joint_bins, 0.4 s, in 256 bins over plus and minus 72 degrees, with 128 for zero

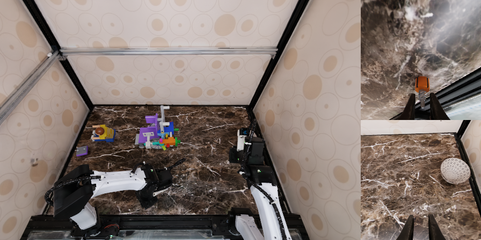R joints -3 49 46 -38 0 -1, 278 -320 210, 76 -3 -65, -4 -100 0, 21. L joints -65 99 58 -63 3 -9, 92 100 36, -14 19 -97, -81 -58 0, 20. Camera -109 -58 888, 64 -1 -77, 0 -100 1

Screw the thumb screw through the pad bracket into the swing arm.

128 128 128 128 128 128 54 128 128 128 128 128 128 40
